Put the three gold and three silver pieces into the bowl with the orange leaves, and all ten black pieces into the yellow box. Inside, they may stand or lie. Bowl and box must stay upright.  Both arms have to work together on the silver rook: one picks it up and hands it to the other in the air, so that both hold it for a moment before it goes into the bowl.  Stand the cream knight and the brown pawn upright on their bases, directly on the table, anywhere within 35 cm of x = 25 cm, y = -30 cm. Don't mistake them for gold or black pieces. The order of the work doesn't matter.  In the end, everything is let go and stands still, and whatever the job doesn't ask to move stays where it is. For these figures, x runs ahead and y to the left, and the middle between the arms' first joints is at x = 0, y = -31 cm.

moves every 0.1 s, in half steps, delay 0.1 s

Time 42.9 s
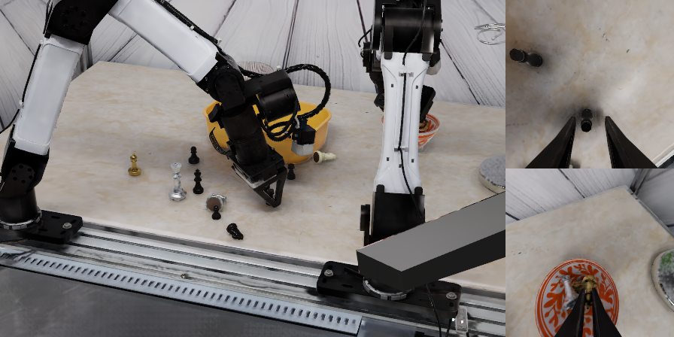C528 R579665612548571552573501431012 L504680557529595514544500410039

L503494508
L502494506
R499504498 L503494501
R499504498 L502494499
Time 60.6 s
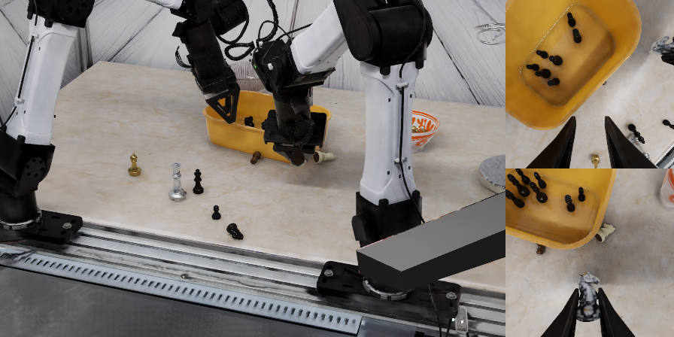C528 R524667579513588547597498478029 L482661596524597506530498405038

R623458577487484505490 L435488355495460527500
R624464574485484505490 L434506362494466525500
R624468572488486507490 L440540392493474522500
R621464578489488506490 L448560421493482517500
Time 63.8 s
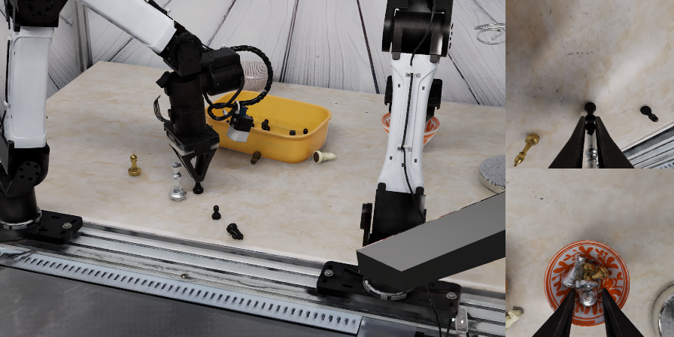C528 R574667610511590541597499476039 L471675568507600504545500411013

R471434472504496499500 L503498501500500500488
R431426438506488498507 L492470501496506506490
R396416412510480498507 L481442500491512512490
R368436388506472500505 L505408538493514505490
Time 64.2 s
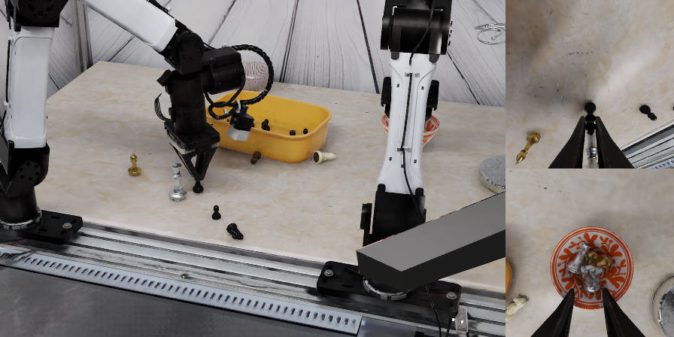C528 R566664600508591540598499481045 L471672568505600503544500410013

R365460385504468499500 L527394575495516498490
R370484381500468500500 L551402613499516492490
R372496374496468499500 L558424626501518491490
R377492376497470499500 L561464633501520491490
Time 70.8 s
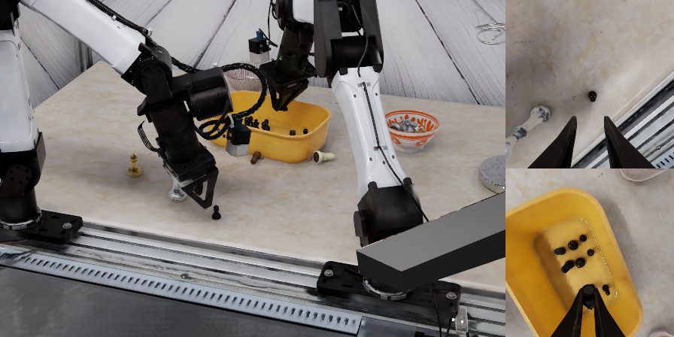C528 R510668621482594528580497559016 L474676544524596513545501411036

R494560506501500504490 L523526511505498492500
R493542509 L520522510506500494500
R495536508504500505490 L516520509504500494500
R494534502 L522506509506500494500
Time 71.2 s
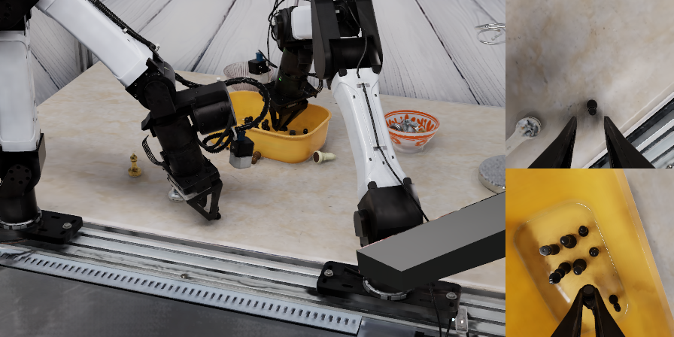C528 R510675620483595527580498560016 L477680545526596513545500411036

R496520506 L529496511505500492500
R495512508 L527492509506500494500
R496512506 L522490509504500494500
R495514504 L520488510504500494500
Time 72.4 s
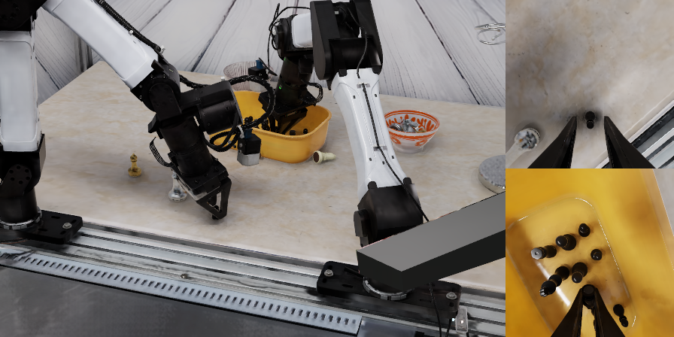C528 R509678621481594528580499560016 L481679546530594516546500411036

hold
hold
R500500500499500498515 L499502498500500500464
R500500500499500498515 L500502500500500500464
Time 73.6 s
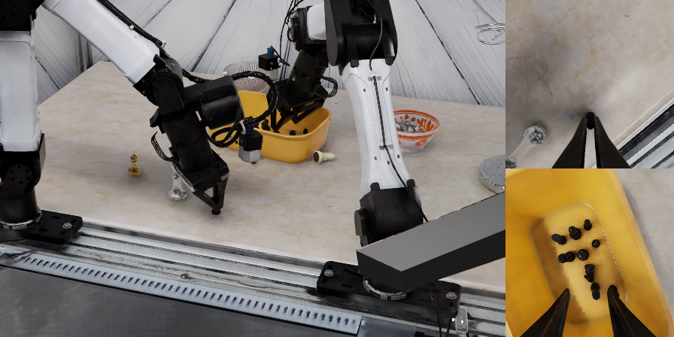C528 R515667615471589535578501563054 L481675548528595516544502410009

R602390419572476534500 L542416627501496496492
R606454415563480528500 L541434636499494498492
R573532438544486522500 L543454638499496498492
R540574458528488520500 L548462638501496496492
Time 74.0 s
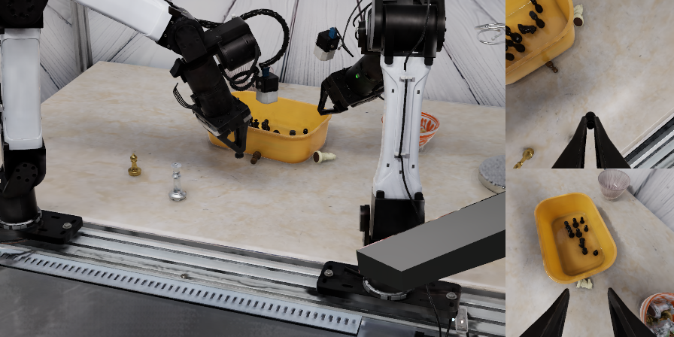C528 R536656598457572554577499563055 L491660571533592521552501414009

R494572494519486512500 L553474642504496492492
R465564510513486506500 L557486647503494490492
R468530518513488502500 L555508648503494490492
R475502513515490499500 L555522648503494490492
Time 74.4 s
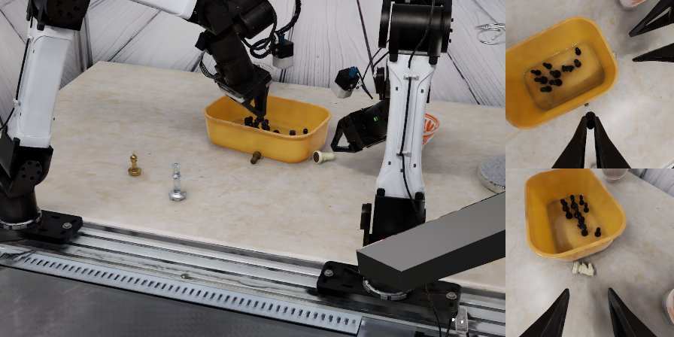C528 R539671594451568554576503565055 L501656598535589528559502419009

R486486509513494500500 L557534641505494490492
R491486503511494500500 L565536640507494485492
R489488500509494501500 L554546608506498487492
R489490500506494500500 L543556578505500490492
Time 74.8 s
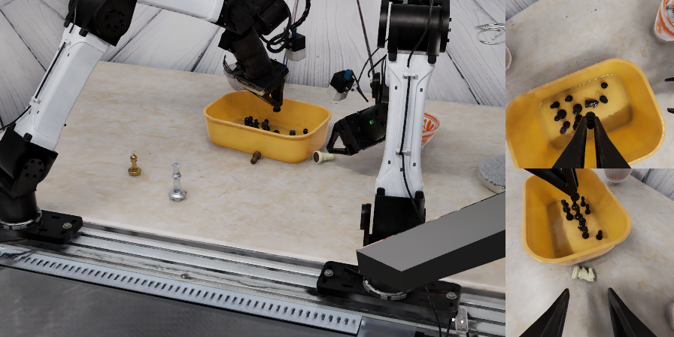C528 R538671595451566556575501566055 L510664625537587534565502424009

R489490498504496501500 L523558534500502494492
R491490499504496501500 L516554509
R493492498 L510540498499504496492
R498490501 L504536494
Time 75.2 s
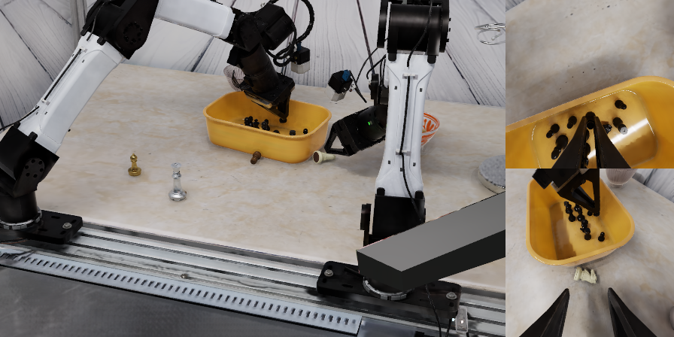C528 R536672595449566556574501567055 L512673629536587534566502425009

R501490502 L502530495
R501490502 L502524493
R501492502 L502516495
R501496502 L504514494
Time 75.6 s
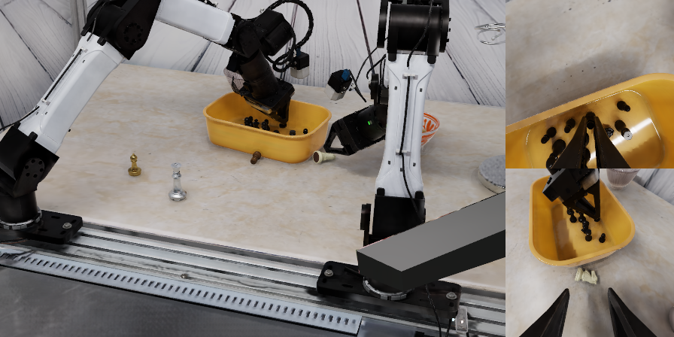C528 R536671595449565556574500567055 L512675629537586535566502425009

L502514495
L502516493496504499492
L502514493
L501512496
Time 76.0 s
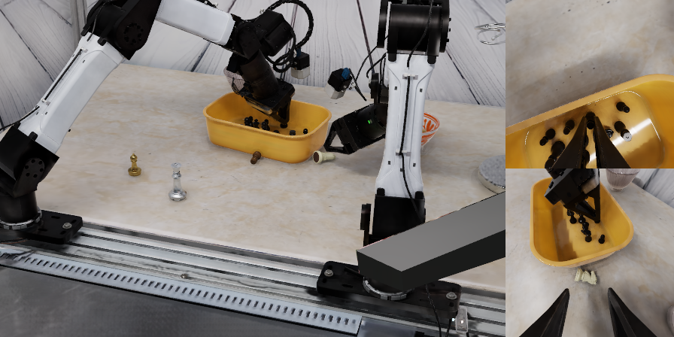C528 R536670595449565556574500567055 L512675629538586534565502424009

L499506496
hold
hold
L499496503
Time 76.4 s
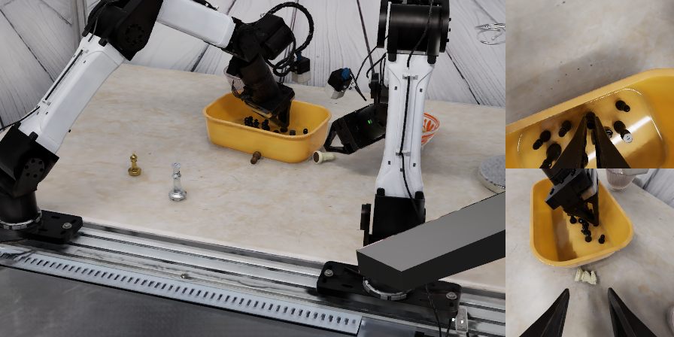C528 R536670595449565556574500567055 L512677628538587532564501423009

L499496503
L499496503
L499496503
L499496503
L501496502
L501496502
L501496502
R490502514503498503500 L501496502500500500514
R479506529504498505500 L501496502500500500514
R476516534504496505500 L501496502500500500512
R478526533
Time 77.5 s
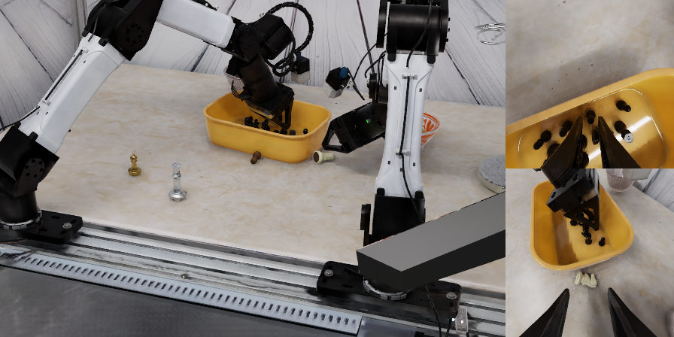C528 R534670598448563557573498569055 L512677628538587532564501423021

R488534521498502501500 L510452511507492491500
R495536517497506499500 L521408522517484481500
R497532516499506498500 L509366501527470469500
R498532518497506499500 L496324478538458457500
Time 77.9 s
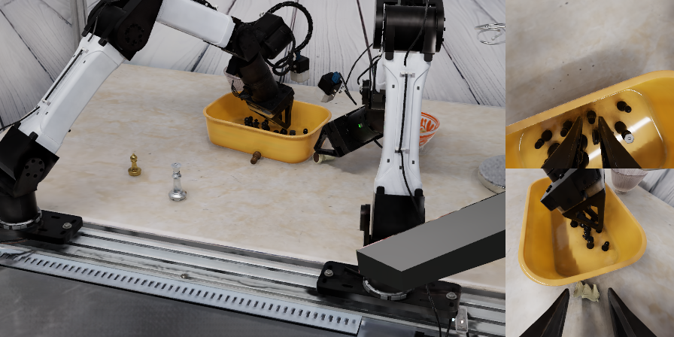C528 R532674600447563556572498570055 L512676629538586534566501425021

R498532513497506499500 L467312433549444446508
R497530510 L459322404557438439508
R498526507497502499500 L448378378557434439500
R499526503 L439424371555432440500
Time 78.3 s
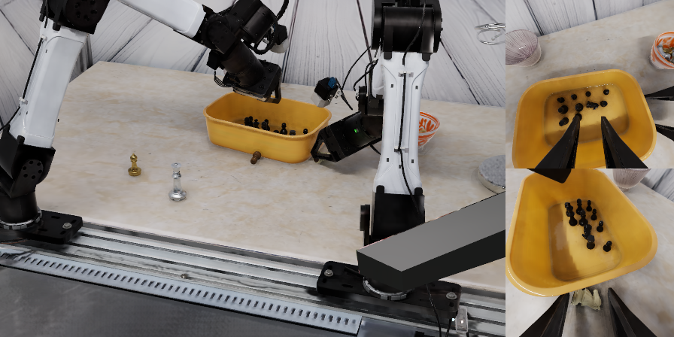C528 R530677601447563556572498570055 L504656614542570558580501440028

R501524497494500500500 L443488376546442451500
R502518495 L448530385541452462500
R502516495 L462550437533462473500
R503516497 L472560480527470482500
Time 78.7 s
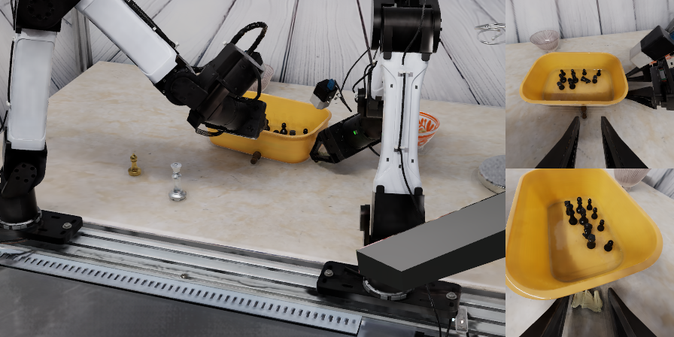C528 R530678601447563556572499570055 L497660588539551576589501454028

R502516495 L480560526517476489500
R502516495 L486554539510482492500
R502516495 L493522532507488491500
R503516497 L497500520507490491500
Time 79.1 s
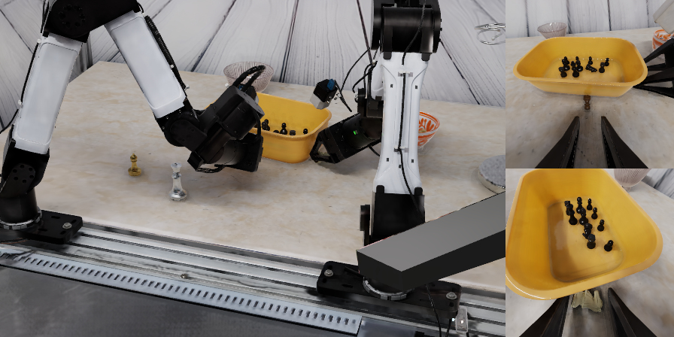C528 R530678601447564556572499570055 L494673590532546583593503463028

R503514497 L501486508505494492500
R502506499 L499488504506494494500
L497490503505496496500
R501496504 L497490503505496496500
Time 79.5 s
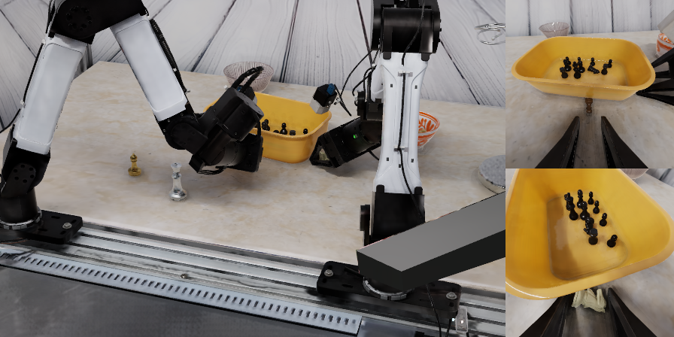C528 R530680600447565554572501570055 L495673591532545583593501463028

R501496502 L496494501
L496496499
L496500499
L496502499
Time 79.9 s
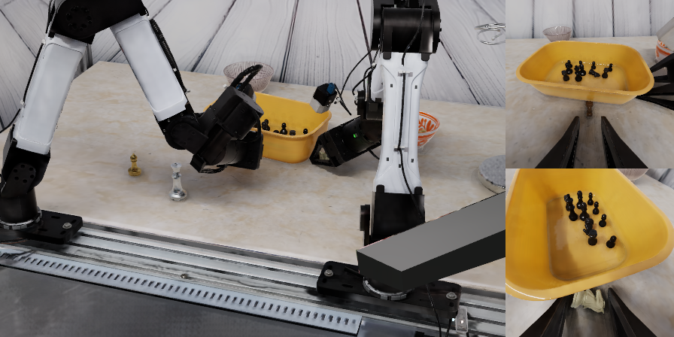C528 R530680600447565554572500570055 L495671591532542585594500465028

L496502499
L497504499
L497504499
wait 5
R500500500502500499460 L513506508499504498500
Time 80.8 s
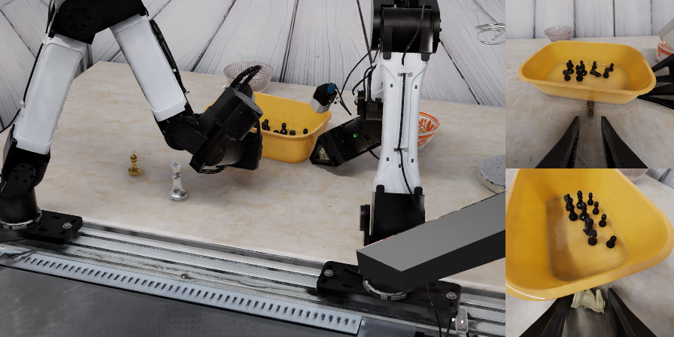C528 R530680600447565554572500570055 L494671591531542585594500465028

R500500500502500499460 L527512516501508496500
R501500502502500499460 L528522520499508496500
R502500499502500499460 L526524525499508498500
R500500500502500499460 L527514522501506496500
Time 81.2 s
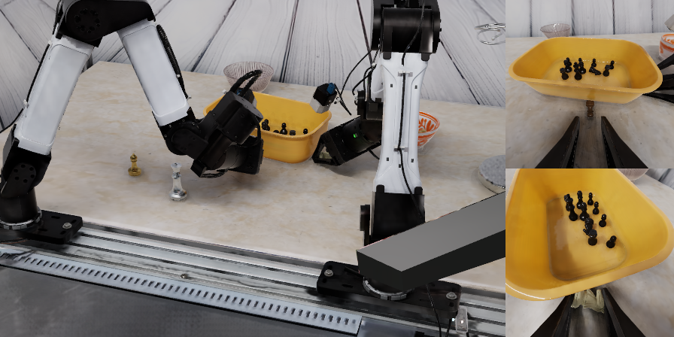C528 R530680600447565554572500570041 L495675593532543584593501464028

L528506520501506496500
R508478476 L528506518501504496500
R518458451502504499490 L523508517501504496500
R518448413502506499490 L519510517
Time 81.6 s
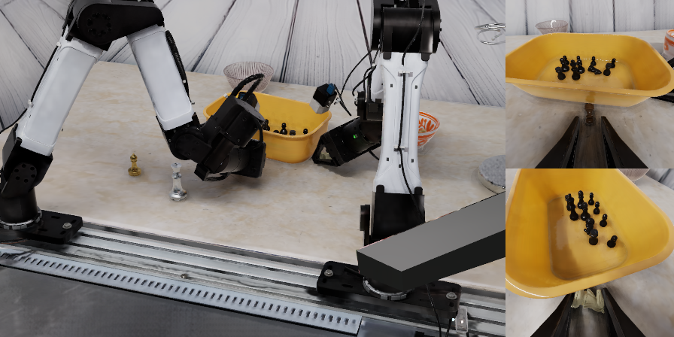C528 R530679598447565555571500570041 L497678595533543584593501464028

R517444394504510501490 L516510515
R510462397504508501490 L513508512499500498500
R504478409504506501490 L510506511
R501492438 L507502508
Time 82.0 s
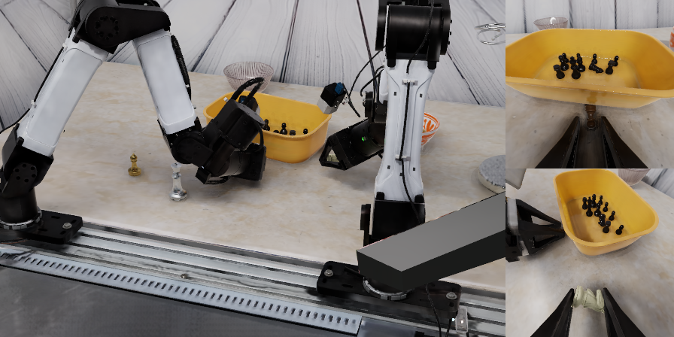C528 R532672581449564558574498567041 L497680597532543584593501464028

R502500453 L502500506499498498500
R502514471502502499490 L504500505
R502526482498500501490 L503500503
R501520496 L503500503
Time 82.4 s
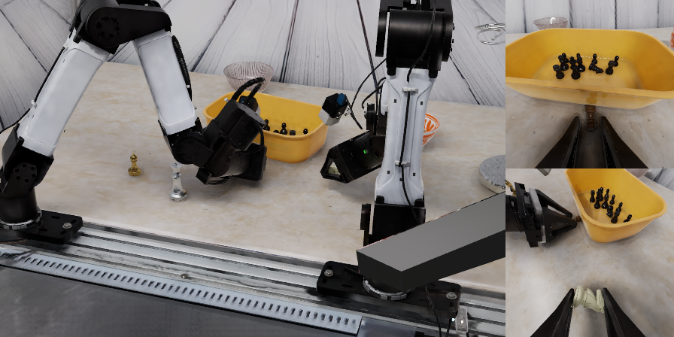C528 R532674572450564558575499566041 L497680597532543584593501464028

R503518501 L503500503
R500516500 L504500505
R499516498 L504500505
R499516498 L503500503
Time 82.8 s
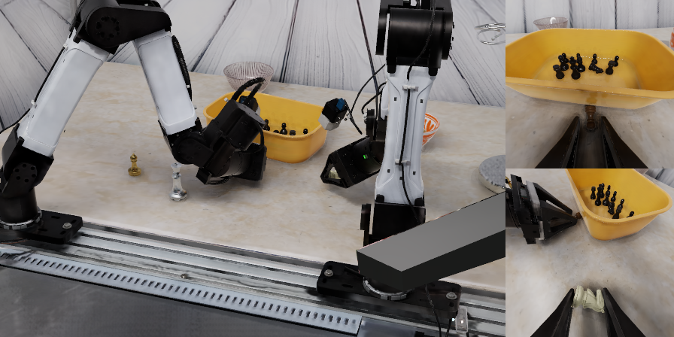C528 R532676572450564558575498566041 L497680597532543584593501464028

R501518497 L503500503
R501518496
R500518494494500502490
R501514496
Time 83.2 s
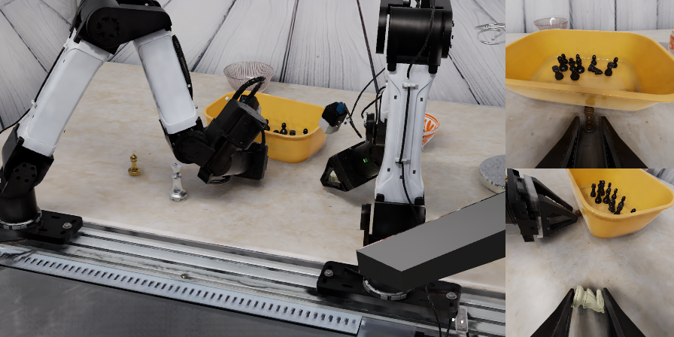C528 R532677572450564558575498566041 L497680597532543584593500464028

R501510496
R501508497
R501508497
R499508498
R499506498
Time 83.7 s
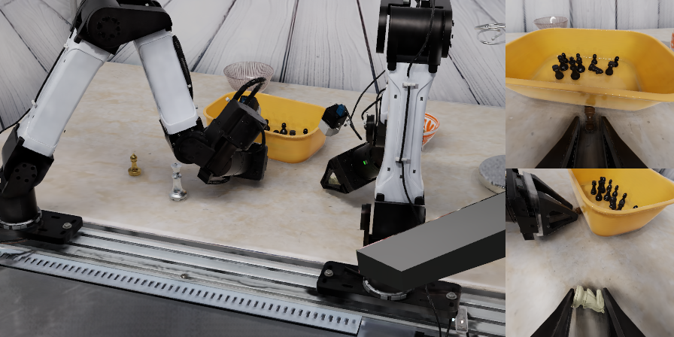C528 R532678572450565557575499566041 L497680597532543584593500464028

hold
hold
hold
R498498501501500502520 L501498502502500499472
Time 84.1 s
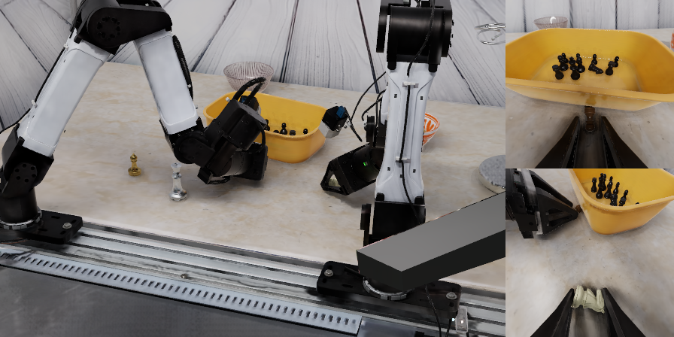C528 R532679572450565557575500566041 L497680597532543584593500464028

R498498501501500502520 L501498502502500499472
R501498502500500500519 L500498500502500499488
L500498500502500499490
R526492491486520497500 L500498500500500500490
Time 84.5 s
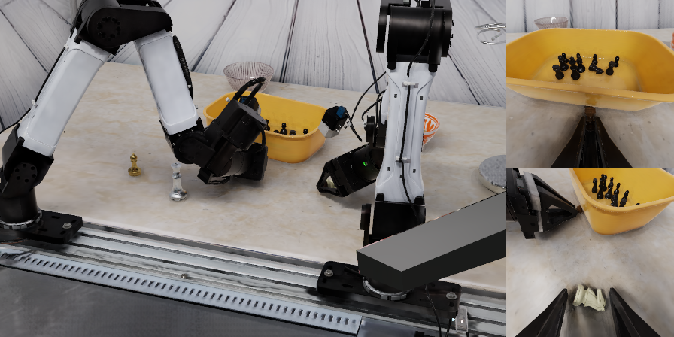C528 R532679572449565557575500567060 L497680598532543585594501465011

R551482477470538494500 L500498500500500500490
R553476470458564483500 L477486477498498505490
R542472470448582474500 L455472452493494511490
R524492461434590471481 L443468436481492518490
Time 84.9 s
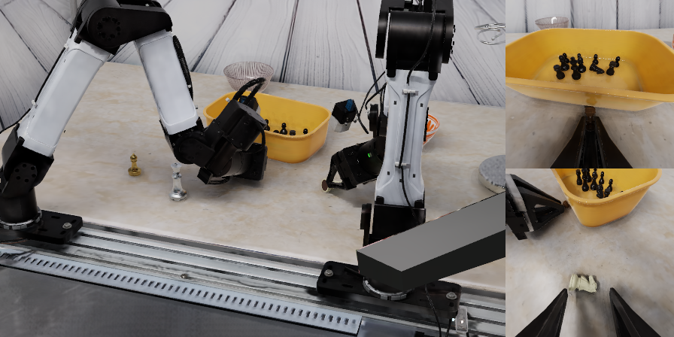C528 R537675570461572557585504553060 L496680597530544585594502466011

R522512454423598470481 L446466428471492519490
R532514454420604473489 L454470444459484517490
R535508456421606475500 L456478461450476520490
R532500459421606486500 L463490467442472521490
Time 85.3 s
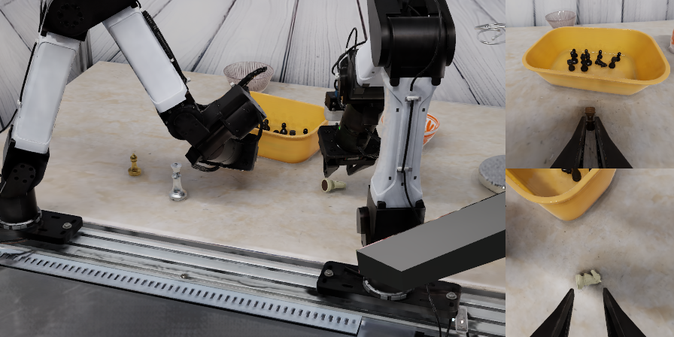C528 R534672569488591540598506517042 L491673589524554580595502470011

R524494460423604494500 L459502462436470523490
R519490464424602502500 L448510461432468522490
R510488462424600508500 L445512458431468521490
R504488469428598519500 L445516454428470519490
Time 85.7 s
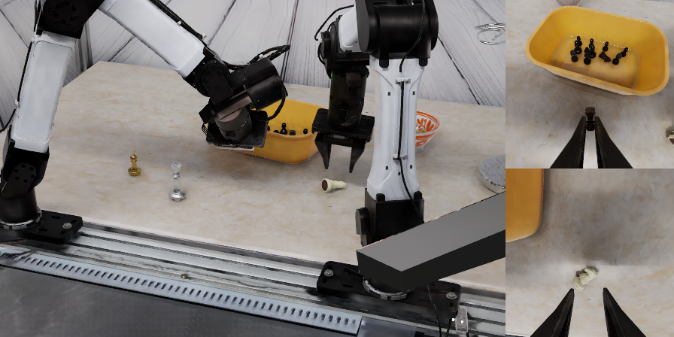C528 R535671572498600507593505463042 L492667587511576564599498485011

R501484474431598527500 L448518451428470518490
R511488483441592532500 L453516451427472516490
R516492496450584533500 L457512452428472511490
R508494487463556522500 L457510452426472507490
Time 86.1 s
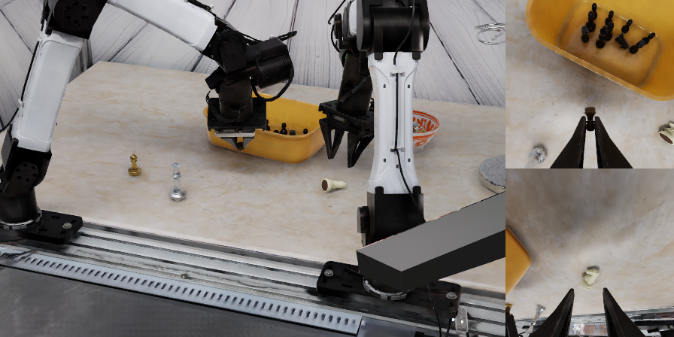C528 R537670575482598489570505428042 L490668586503590543600498498011

R499494479474532511500 L459508451425472506490
R492492471480514503500 L463506452426474501490
R489492474485504501500 L467504450427474499490
R492494477489502498500 L469504449427476497490
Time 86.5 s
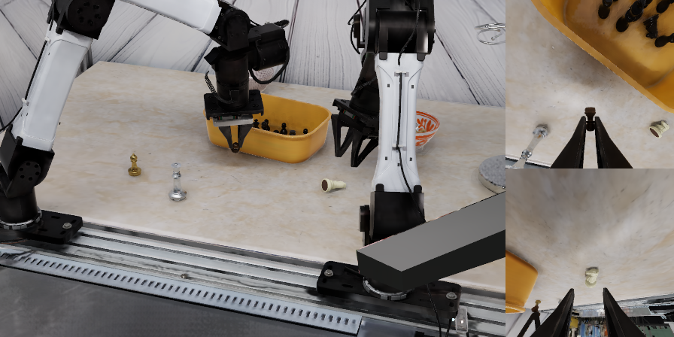C528 R539670576471594485554504416042 L487668585502599512599496514011

R495496481490500497500 L472500453427476492490
R496498484492500496500 L472502453426478490490
R500498487494500496500 L472502451428478488490
R504500492 L475502454430478483490
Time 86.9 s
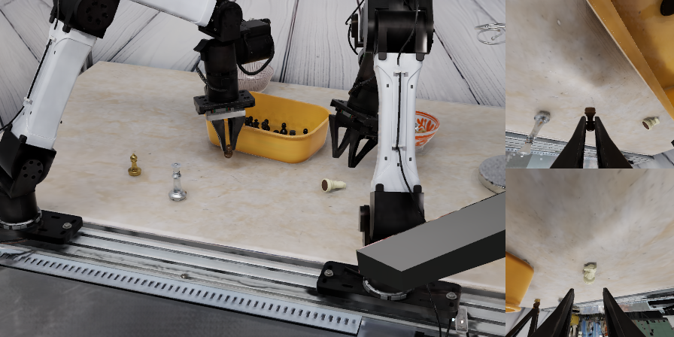C528 R538669574470594482554501416042 L484670585508599487596496527011

R505500496 L480500456431478480490
R504500501 L478508461439478479490
L470520464443480484490
L475524460457488492490
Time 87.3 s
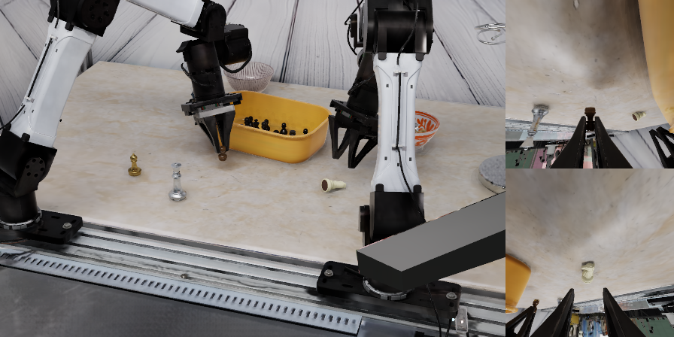C528 R538669573471594481553499415042 L480672585522590463590495542011

L486518462471494496490
L495510462480500499490
L497504463485500499490
L496504465485500499490
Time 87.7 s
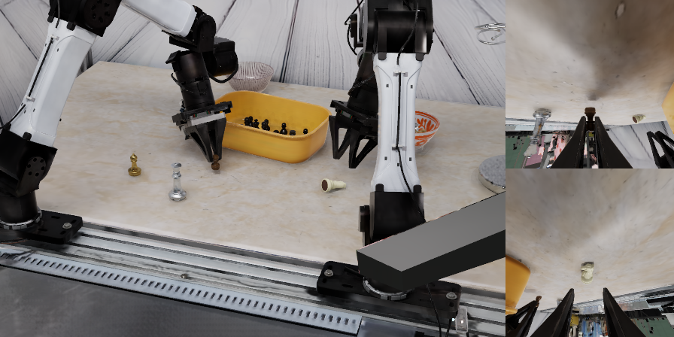C528 R538669573472594481554499416042 L478675585525588459589496546011

L493506464484502502490
L493504464484502502490
L493506464484502502490
L493506462484500502490
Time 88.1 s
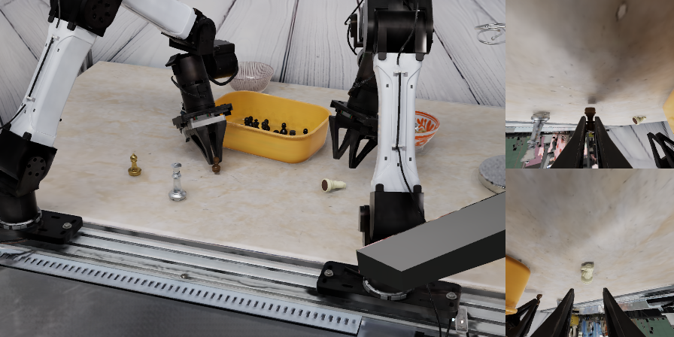C528 R538669573472594481554499416042 L479677585526588459589495546011

L490506461482500504490
L491502463482500504490
L493500464482502504490
L493498464484500504490
